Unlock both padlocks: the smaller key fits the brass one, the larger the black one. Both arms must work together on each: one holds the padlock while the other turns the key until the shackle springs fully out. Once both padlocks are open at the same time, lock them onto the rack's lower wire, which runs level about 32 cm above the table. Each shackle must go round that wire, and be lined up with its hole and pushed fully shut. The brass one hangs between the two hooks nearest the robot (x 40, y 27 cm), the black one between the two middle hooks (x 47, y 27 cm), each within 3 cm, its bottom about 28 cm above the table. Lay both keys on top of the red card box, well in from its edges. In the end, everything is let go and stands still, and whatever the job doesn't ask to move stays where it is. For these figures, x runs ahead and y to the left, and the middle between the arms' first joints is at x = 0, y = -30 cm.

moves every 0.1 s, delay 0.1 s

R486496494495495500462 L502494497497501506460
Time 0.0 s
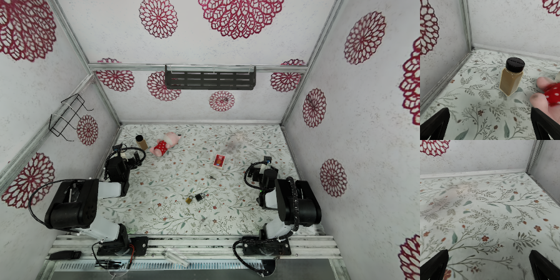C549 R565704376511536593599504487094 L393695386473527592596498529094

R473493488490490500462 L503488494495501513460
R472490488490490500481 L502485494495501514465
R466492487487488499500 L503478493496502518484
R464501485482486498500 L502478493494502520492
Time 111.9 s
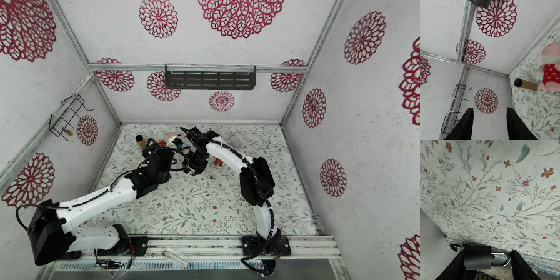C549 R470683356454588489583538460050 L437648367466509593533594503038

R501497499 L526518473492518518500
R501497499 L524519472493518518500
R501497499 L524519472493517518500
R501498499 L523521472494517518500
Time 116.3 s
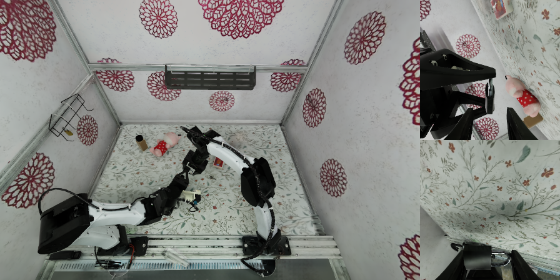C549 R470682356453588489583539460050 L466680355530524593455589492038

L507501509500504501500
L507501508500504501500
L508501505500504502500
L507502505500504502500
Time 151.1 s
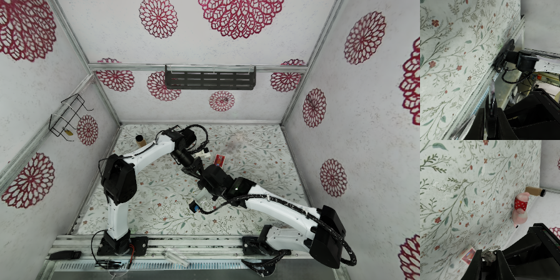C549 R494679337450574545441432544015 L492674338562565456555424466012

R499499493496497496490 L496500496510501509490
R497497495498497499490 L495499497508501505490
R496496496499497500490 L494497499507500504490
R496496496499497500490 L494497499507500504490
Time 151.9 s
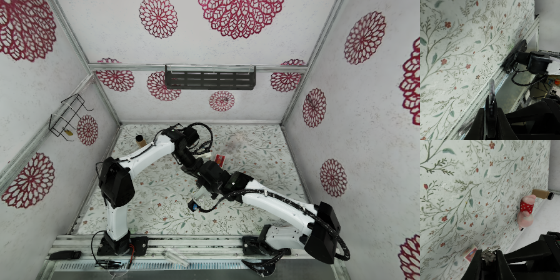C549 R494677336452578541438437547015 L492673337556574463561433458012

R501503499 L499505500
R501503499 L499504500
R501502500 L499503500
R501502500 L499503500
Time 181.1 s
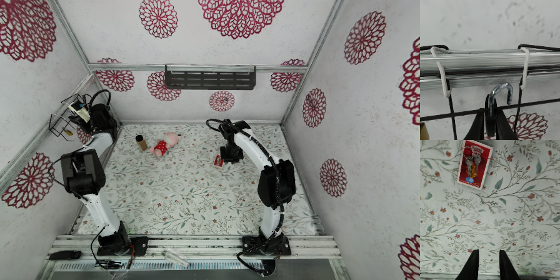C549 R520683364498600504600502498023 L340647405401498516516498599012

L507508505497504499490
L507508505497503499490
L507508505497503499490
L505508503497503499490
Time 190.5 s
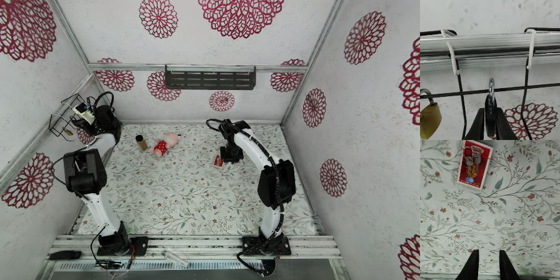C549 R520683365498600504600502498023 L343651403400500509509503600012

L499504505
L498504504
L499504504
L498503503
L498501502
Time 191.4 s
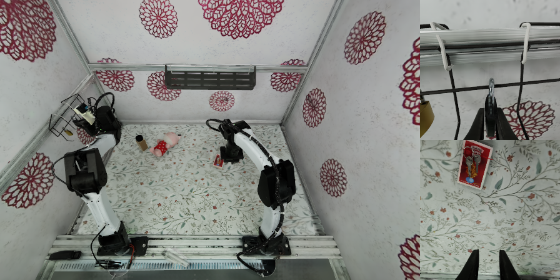C549 R520683365498600504600502498023 L343653404401500511511503599012

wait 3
L500499500500500500514
L500499500500500500509
L500499500500500500507
hold
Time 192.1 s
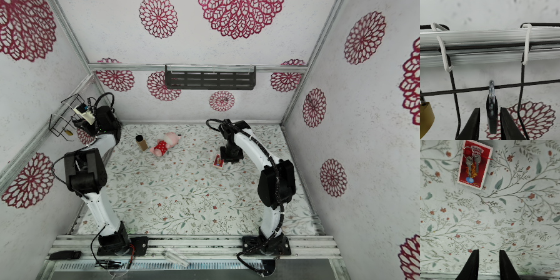C549 R520683365498600504600502498023 L343652404401499511511503599022

hold
hold
hold
hold
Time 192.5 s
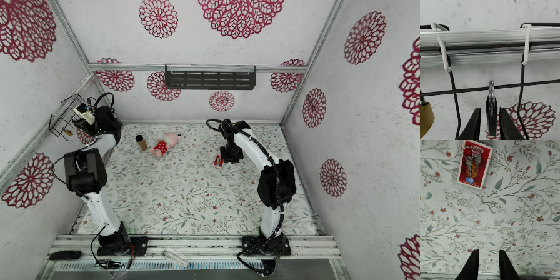C549 R520683365498600504600502498023 L342652404401499511511503599021

hold
L504500496500498500500
L508500492500496500500
L511500491500495500500
L514500491500496500500
L518500492500497500500
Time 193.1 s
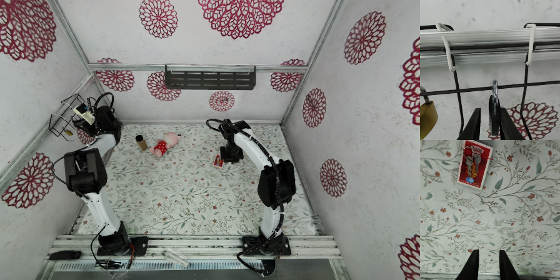C549 R520683365498600504600502498023 L343652403400499509509503600021

L521500493
L523497493
L525495494501500500500
L527493494502501500500
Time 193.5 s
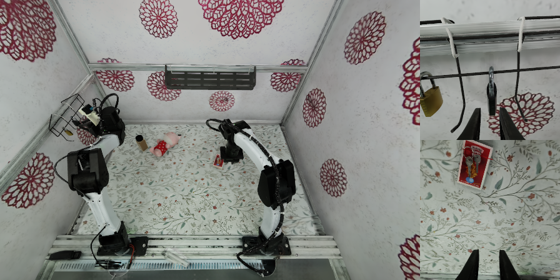C549 R520683365498600504600502498023 L348654403400500509509506599021

L527492494502502500500
L523490492503502500500
L514488491481500503500
L508489490459499506500
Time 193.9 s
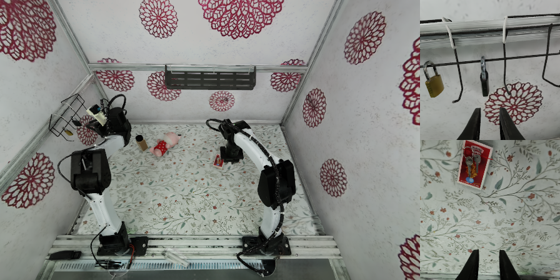C549 R520683365498600504600502498023 L355655404401500513512508599021

L505490490441499508500
L504490491432499509500
L504490491427500509540
L504490491425500510540
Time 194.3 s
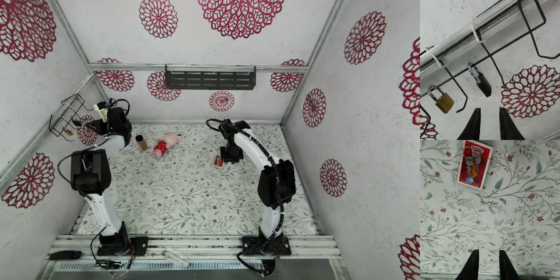C549 R520683365498600504600502498023 L355655401401499513510558580031

L504490491423500510528
L504489491423500510509
L502487495445501508505
L499485498467503506500
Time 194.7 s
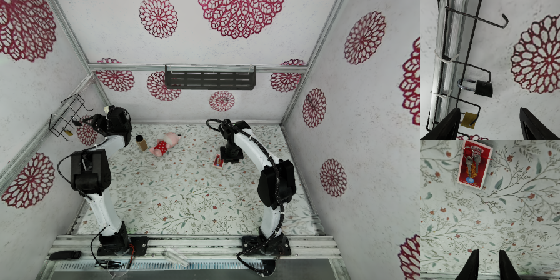C549 R520683365498600504600502498023 L354652397401499516502598519068

L498483500485504503500
L499482502496505502500
L497481502501504501500
L495479502504504501500
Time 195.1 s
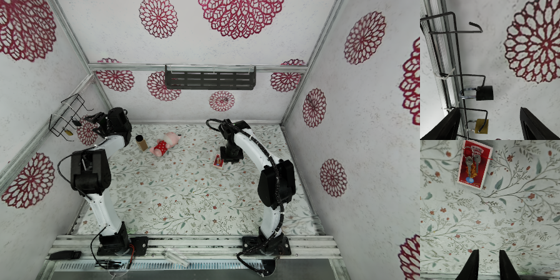C549 R520683365498600504600502498023 L354651398402500519499600495069

L495478503505504501500
L497478502506504501500
L499479501507503501500
L500480499507502501500
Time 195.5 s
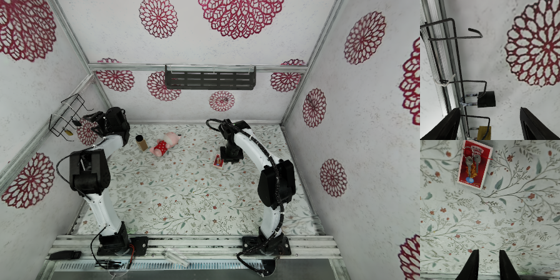C549 R520683365498600504600502498023 L352650399402500522498600492069

L501480498508501500500
L501481497508501500500
L501481497508500500500
L500482496507500500500
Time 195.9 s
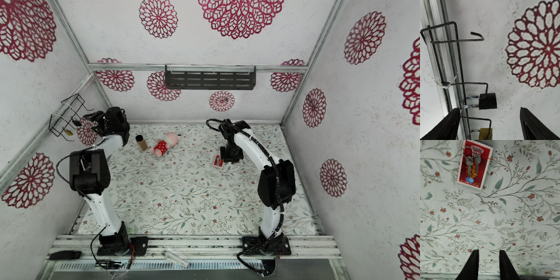C549 R520683365498600504600502498023 L352650400403500523498600493069

L500484496507500500500
L501489497505500500500
L500495499
hold
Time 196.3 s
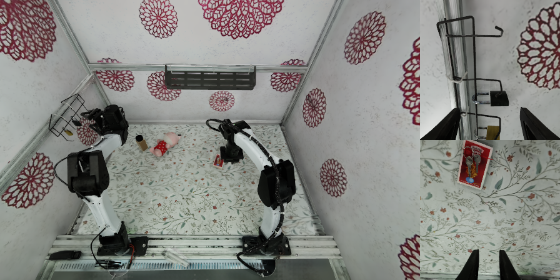C549 R520683365498600504600502498023 L352645399403498523498600499069

L500503501
L500503501
L500503501
L500503501
L500503501
L500503501
L500503501
L500503501
L500503501
L500503501
L500503501
L500503501
L500503501
L500503501
L500503501
L493501503499502500500
L485500505500505500500
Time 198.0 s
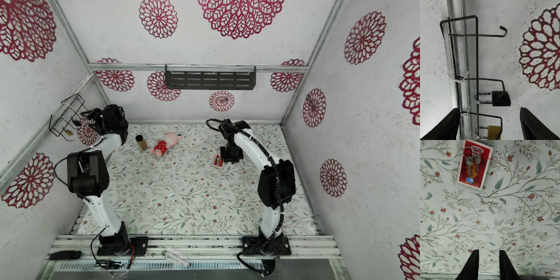C549 R520683365498600504600502498023 L352645399403498523498600500069

L478500503499504500500
L477501501499503500500
L485500502
L489501503499503500500
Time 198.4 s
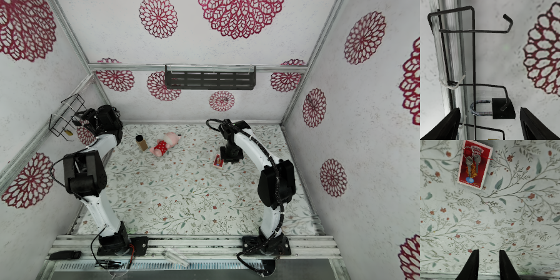C549 R520683365498600504600502498023 L345645399403498525498600500069

L491501503499503500500
L491501502
L490501500
L491501499
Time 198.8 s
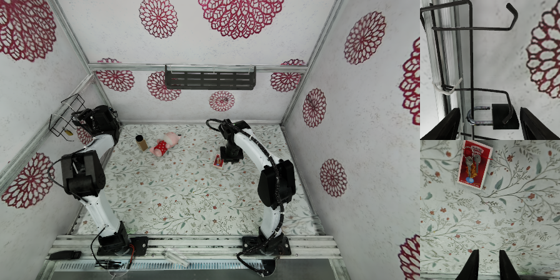C549 R520683365498600504600502498023 L342645399404498526498600500069

L493501499
L494501498499499500500
L494501496
L496501496499498500500
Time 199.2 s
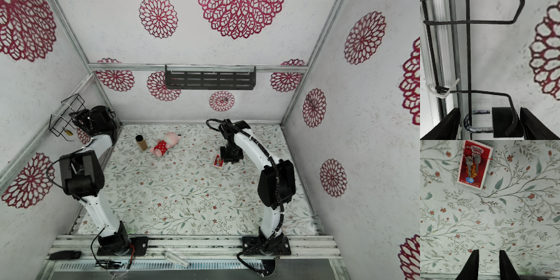C549 R520683365498600504600502498023 L339645398404498526498600500069

L497501496
L498501497
L499501497
L499501497
L499501497
L499501497
L499501497
L499501498
L500501498
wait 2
L501501499499499500490
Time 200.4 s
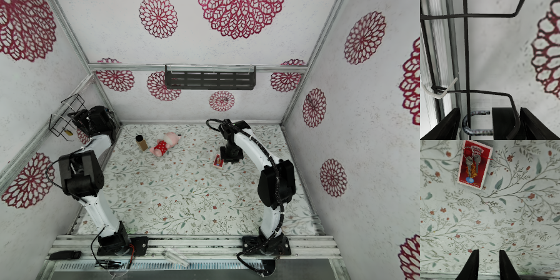C549 R520683365498600504600502498023 L338645398403498525498600500069

L500500499499499500490
L500499500500499500460
L501498500500500500460
L501501501498500499460
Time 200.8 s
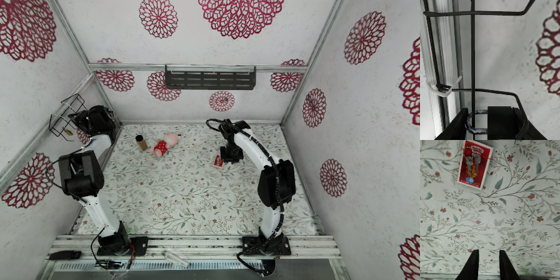C549 R520683365498600504600502498023 L338644397403498524498600501050

L501500501498500499460
L501499501499500499460
hold
hold
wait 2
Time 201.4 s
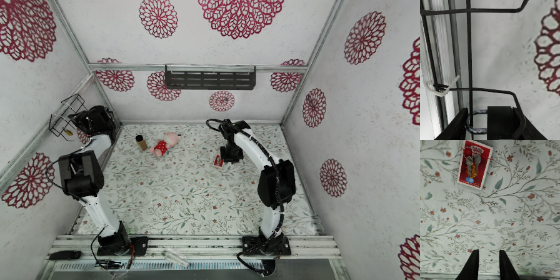C549 R520683365498600504600502498023 L338644397403498524498600500050

L501499502
hold
hold
hold
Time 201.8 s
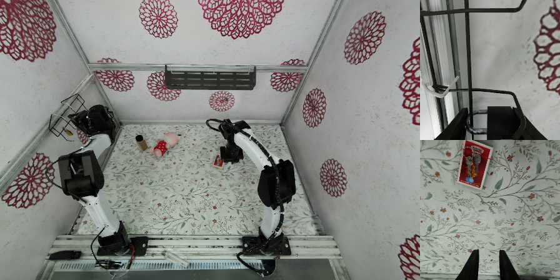C549 R520683365498600504600502498023 L338644397403499524499600499050

hold
hold
L500500500500501500514
L500500500500501500506
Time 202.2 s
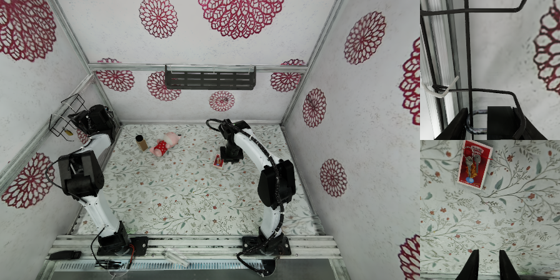C549 R520683365498600504600502498023 L338644397403499523499600499050

L500500500500500500511
hold
hold
hold
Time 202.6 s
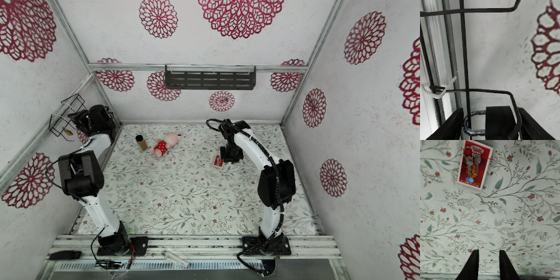C549 R520683365498600504600502498023 L338645397403500523499600497061

hold
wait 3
L505499499
L510499498
L514499496
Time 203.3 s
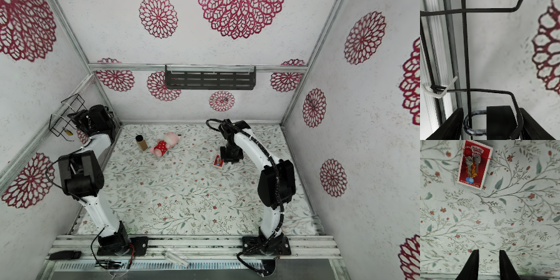C549 R520683365498600504600502498023 L338645397403500524499600498061

L519500494
L524499491
L526496488
L529496487
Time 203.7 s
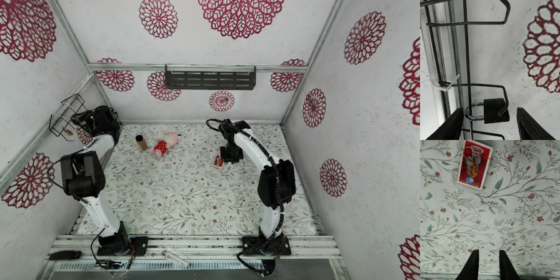C549 R520683365498600504600502498023 L344646397403500525499600498061

L531496486
L520496478
L509497473501497501500
L500496470501497501500
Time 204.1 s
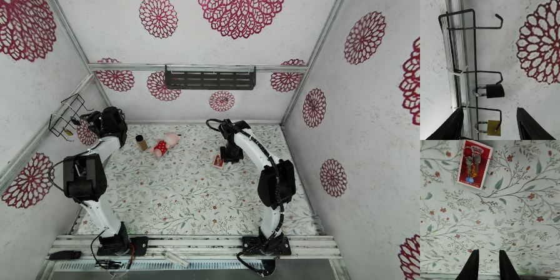C549 R520683365498600504600502498023 L353645395404500527499600498061

L497496477501497501500
L496496481
L496498483
L496501482498497500500
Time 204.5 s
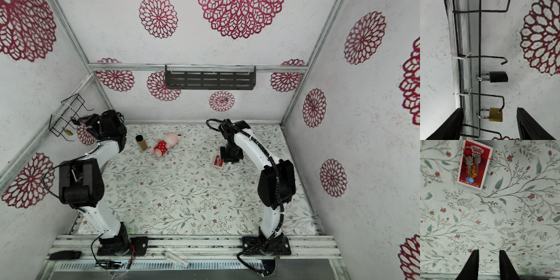C549 R520683365498600504600502498023 L354644390404498526499600501061

L496500483498498501500
L496499483
L495500483
L496500484498498500500
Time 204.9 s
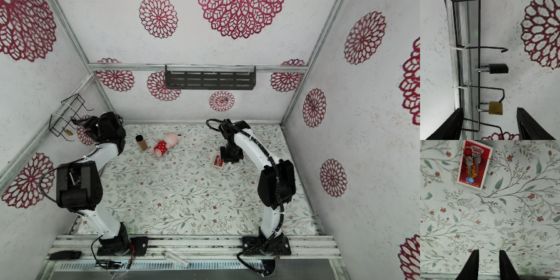C549 R520683365498600504600502498023 L354644386403498526498600501061

L496499488
L497500491
L497503493497498500500
L497504493497498500500
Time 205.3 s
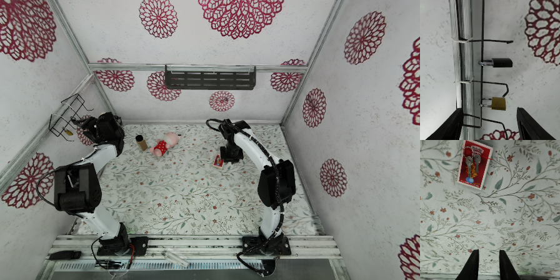C549 R520683365498600504600502498023 L353643384403498525498600502061

L497504493497498500500
L497504493497498500500
L497503494498498500500
L498500496
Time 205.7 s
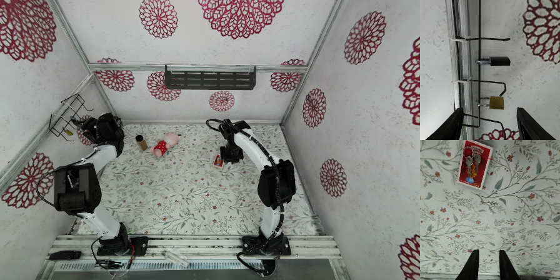C549 R520683365498600504600502498023 L353644383403498525498600501061

L499499498
hold
hold
hold
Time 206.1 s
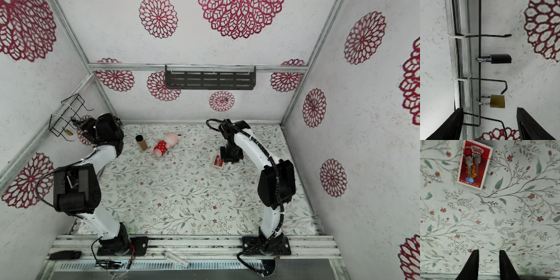C549 R520683365498600504600502498023 L352644383403498524498600501061

hold
L493500502499502500500
L485499503500504500500
L479499501500503500500
L478499501500504500500
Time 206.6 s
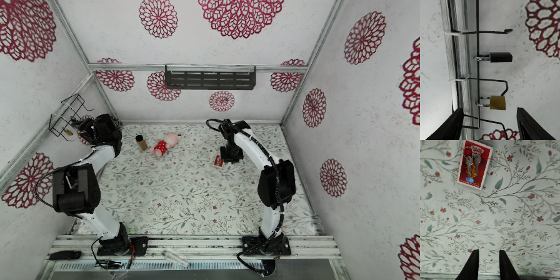C549 R520683365498600504600502498023 L349644382403498523498600500061

L487499504500504500500
L490499504500504500500
L492499504500504500500
L492499504500504500500
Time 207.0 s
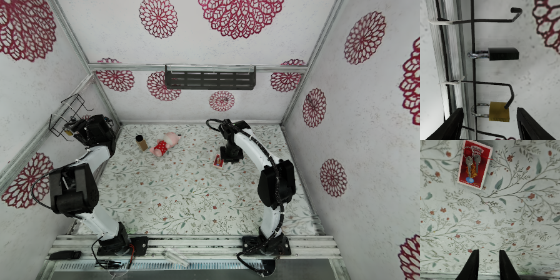C549 R520683365498600504600502498023 L343644381403499523498600499061

L492499502
L494499502501503500500
L495499502
L495499501501501500500
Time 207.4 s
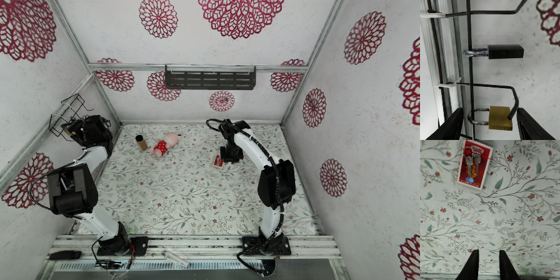C549 R520683365498600504600502498023 L340644380403499523498600499061

L495500499501500500500
L497500500
L499499501
L500499501501500500500
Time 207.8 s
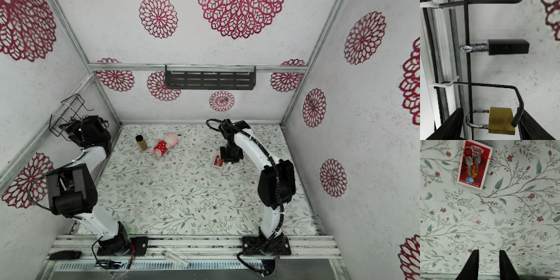C549 R520683365498600504600502498023 L339644379402499522498600499061

hold
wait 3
L500499501501500500486
L500498501501500500486
L500497501501500500460
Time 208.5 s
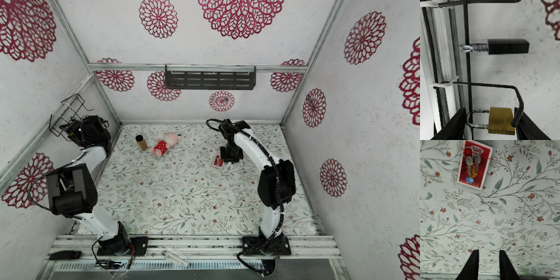C549 R520683365498600504600502498023 L339644379402499522498600499052

L500497501500500500460
L499500500498500500460
L499498500499500500460
L499498500499500500460
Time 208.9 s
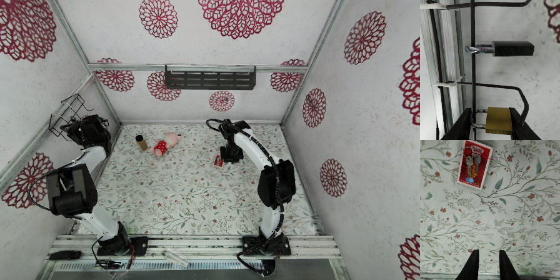C549 R520683365498600504600502498023 L339643379403498522498600501042

L499498500
L499498500
L499498499
L499498500
L499498500
L499498500
hold
